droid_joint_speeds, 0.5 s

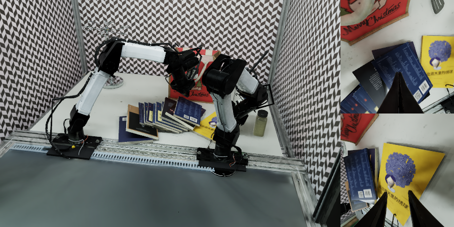R joints -36 67 29 -46 -39 -15, 199 -316 51, 42 47 -78, -17 -80 -58, 40. L joints -61 123 108 -49 -13 -26, 290 -130 116, 38 -26 -89, -52 -85 3, 0. Camera -891 -226 733, 84 13 -52, 15 -99 1

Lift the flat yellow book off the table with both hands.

[-0.21, 0.27, 0.11, -0.30, 0.01, -0.25, 0.64, -0.07, 0.34, 0.40, -0.15, 0.25, -0.14, 1.00]
